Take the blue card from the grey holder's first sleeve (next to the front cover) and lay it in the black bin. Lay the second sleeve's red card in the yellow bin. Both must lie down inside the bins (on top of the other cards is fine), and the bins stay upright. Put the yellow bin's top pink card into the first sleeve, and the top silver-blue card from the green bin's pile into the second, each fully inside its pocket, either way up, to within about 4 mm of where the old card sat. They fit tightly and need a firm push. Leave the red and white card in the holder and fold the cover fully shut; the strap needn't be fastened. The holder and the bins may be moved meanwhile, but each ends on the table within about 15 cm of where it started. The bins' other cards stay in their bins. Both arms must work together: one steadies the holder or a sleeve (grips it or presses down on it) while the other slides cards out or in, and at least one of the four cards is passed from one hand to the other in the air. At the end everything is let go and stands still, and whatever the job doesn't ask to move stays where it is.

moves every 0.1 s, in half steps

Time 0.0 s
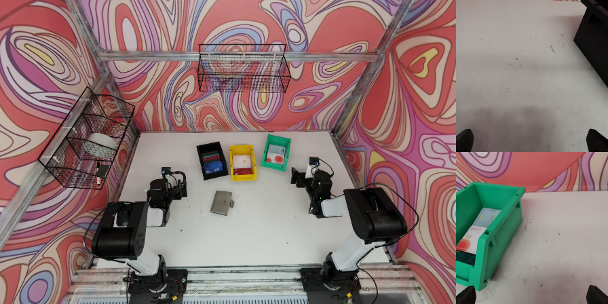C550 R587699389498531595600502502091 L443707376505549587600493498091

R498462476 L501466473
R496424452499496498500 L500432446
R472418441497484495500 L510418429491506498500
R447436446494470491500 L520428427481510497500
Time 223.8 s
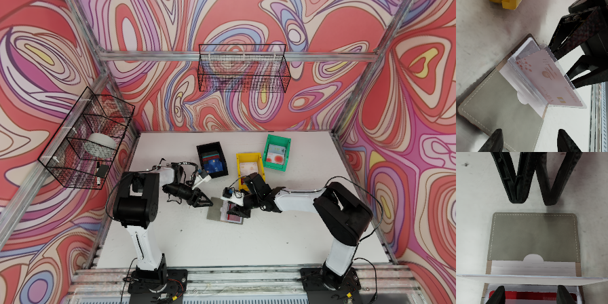C550 R502711345426567509513500599043 L483706349584552485534428439040

R448490516 L476464502448468505490
R469484514 L476464502448468505491
R513470509501504496500 L478466502450470505490
R543460505501504487500 L480468501452472504491
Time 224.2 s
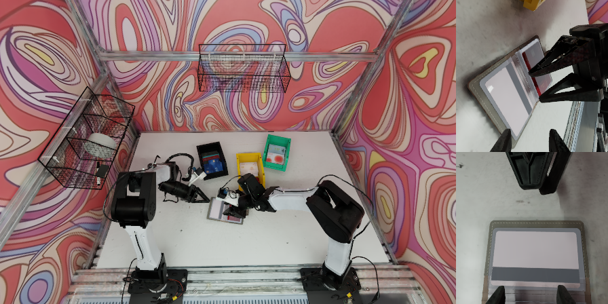C550 R500713345429570508514503599043 L480703350585551486543418463027

R554452502500502484500 L481472499460476504494
R565446504503502479500 L481472499458474505490
R567456503502500475500 L479474499456474505492
R552470503502500477500 L482474501464478503500
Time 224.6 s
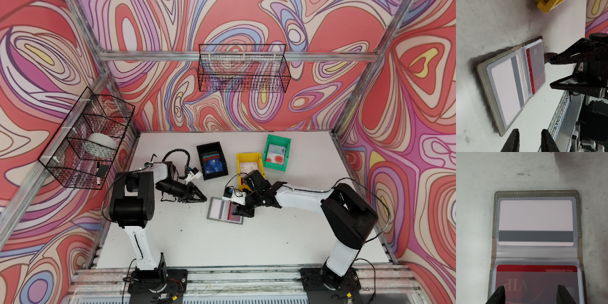C550 R508709344437577507515503599043 L478701350585551486548414481016

R548482500502498475500 L488476501476486502500
R542486502502498475500 L493482498484492502500
R536484505502500475500 L495484497488494501500
R525478510504500484500 L496486499492496500500
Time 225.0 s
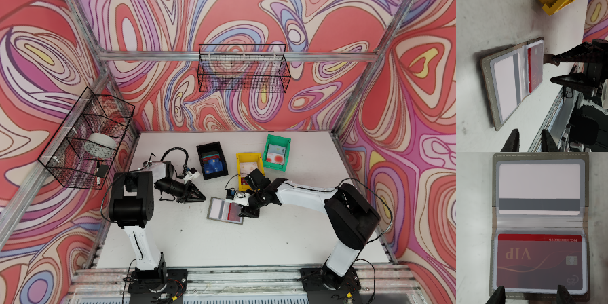C550 R515710342449586504514503599043 L477700350585550486549413492016

R515486511503500487500 L496486499494496500500
R511492510503500489500 L496488501
R505494513504502491500 L496490501
R503500512504500491500 L498492501
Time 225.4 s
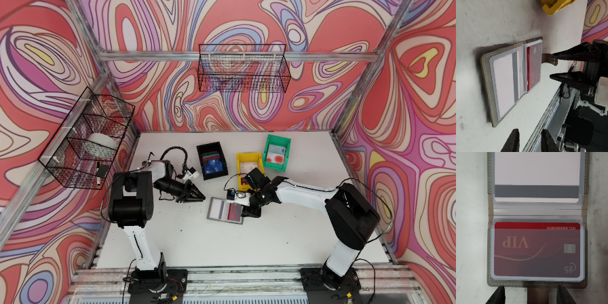C550 R518711342455589505514502599043 L477699350586550486550413495016

R503506510501500489500 L500494500
R500508508501500489500 L500496500
R499500511502500493500
R496494509
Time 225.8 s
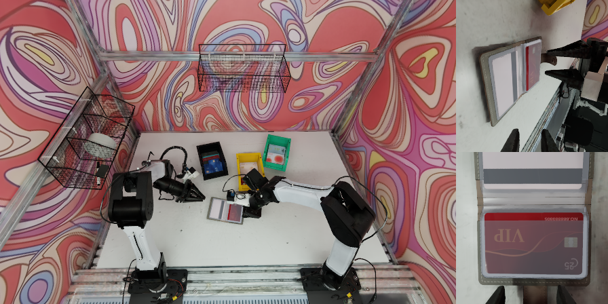C550 R519714343460592504515502599043 L477698350586550486550413495016

R492488508
R490486509
R490486509
R490486509
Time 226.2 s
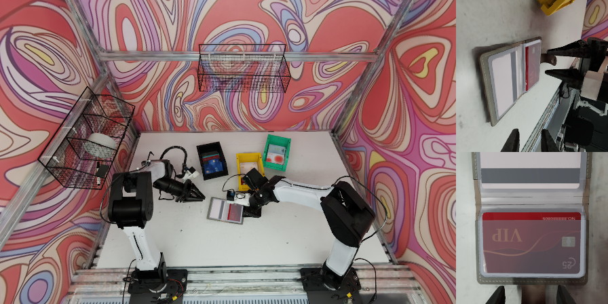C550 R519713343460592505515501599043 L477698350586550486550413495016

R491488506
R496494501
hold
hold
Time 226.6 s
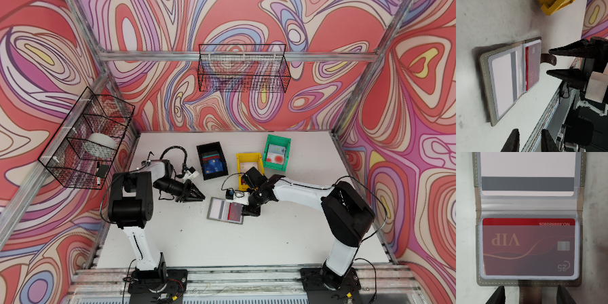C550 R518712344460591505515501599043 L477698350586550486550413495016

hold
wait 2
R499502498501500512500 L514512498501502498500
R501504498504502524500 L528524495500502494500
R501506496505502536500 L541534491499502490500
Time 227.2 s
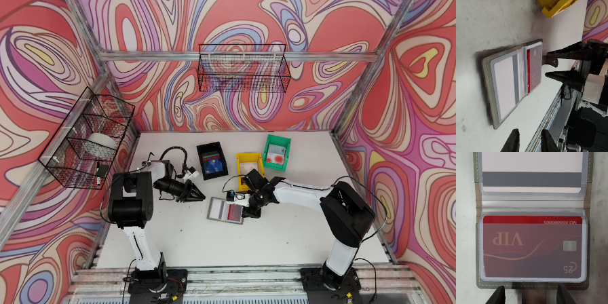C550 R519715342458591505514501599043 L477700350586550487549413493016

R495494497507500542500 L546536488495502489500
R485476512509502543500 L542530493495502489500
R477470516511500543500 L535528499495500489500
R480474511510500539500 L530530496493498489500
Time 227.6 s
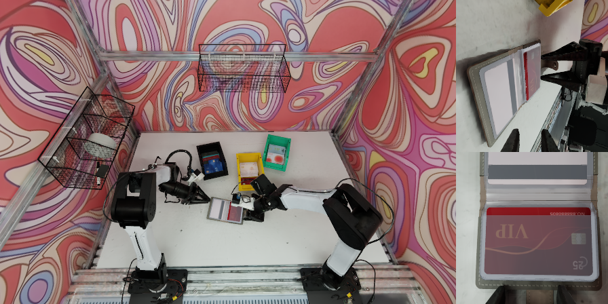C550 R520717341447584507515502599043 L482702350587548486547412491016

R483476506509500535500 L529532492491500490500
R485476506506500531500 L529530491489500490500
R485476506506500530500 L527528493491500490500
R487478505504500524500 L523524492490500492500
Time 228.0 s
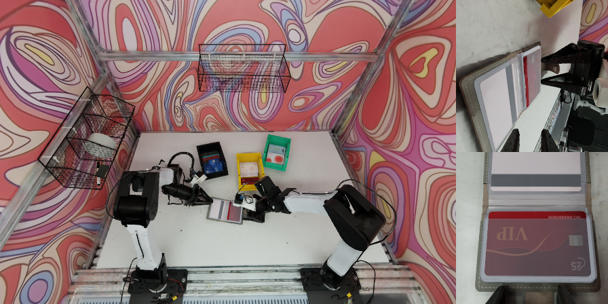C550 R519717342439579509515500599043 L485705349588545486545411491016

R488484503504500522500 L516520492490500494500
R488490503503500520500 L514516492490500494500
R490492503500500516500 L512516491490500494500
R492492502500502515500 L512516489490502494500
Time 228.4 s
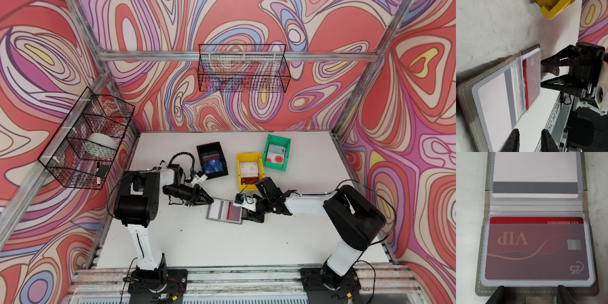C550 R518717342435575510514499599043 L485705350588545487544411491016

R496494501499502511500 L512516489490502494500
R498496501499502511500 L510514489491502496500
R499496498498502509500 L506506492
R499498498496502509500
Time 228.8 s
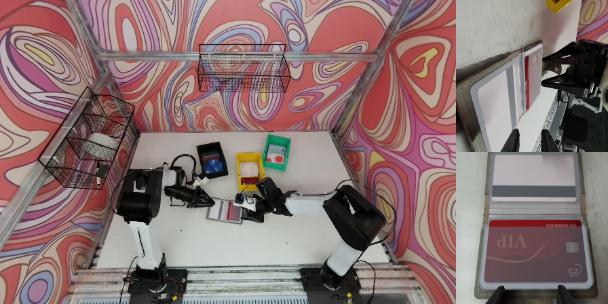C550 R518717342434574510515499599043 L487707348589543484542410495016

R500496500498500507500
R499494502
R498496501
hold
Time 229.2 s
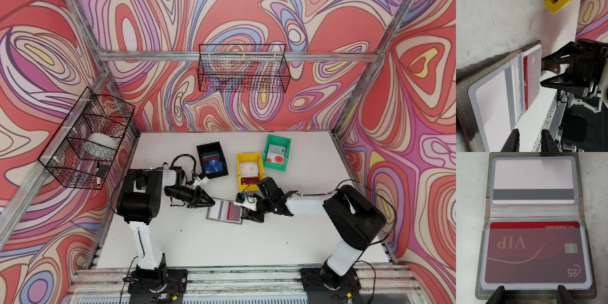C550 R518716342432572510515500599043 L487707348589542484542409495016

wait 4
R498500501
R496500501
R492498502
R490498503
R490498503
R493498504
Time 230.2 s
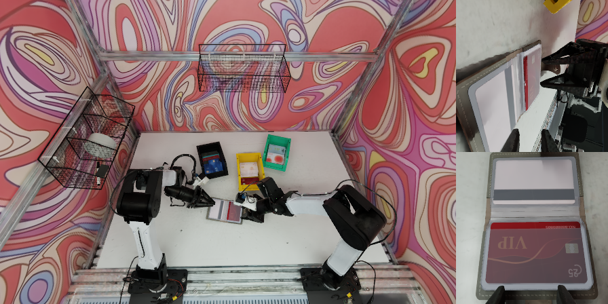C550 R518716342431572510515501599043 L487707348589542484542409495016

R493498506
R493498506
R493498506
R495498505
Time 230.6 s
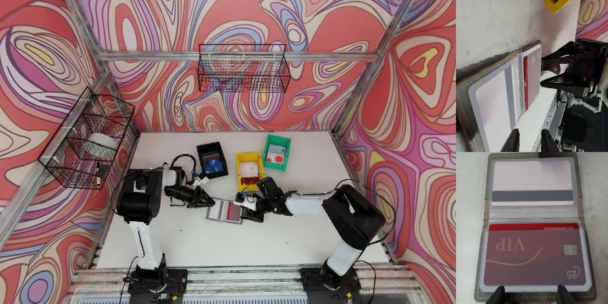C550 R517716343431572510515501599043 L487707348589542484542409495016

R497498503
hold
hold
hold
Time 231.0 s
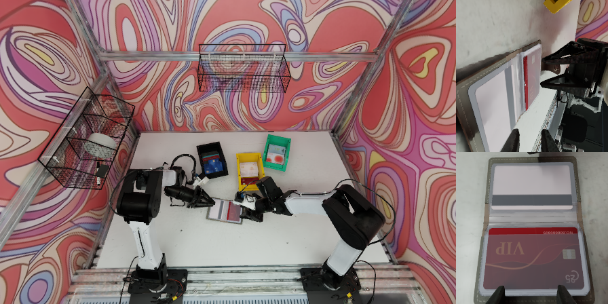C550 R516716343431572510515500599043 L487707348589542484542409495016

hold
hold
hold
hold
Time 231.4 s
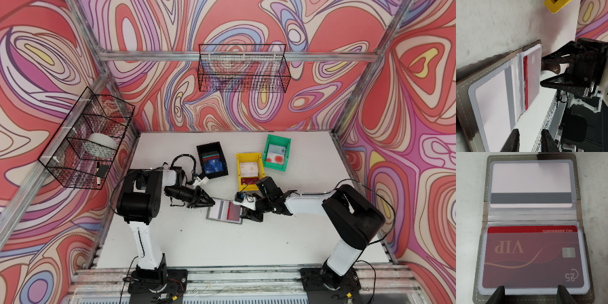C550 R517716343432572510515500599043 L487707348589542484542409495016

hold
R498502501
R496504499
R492504500
R492504500
R494504502
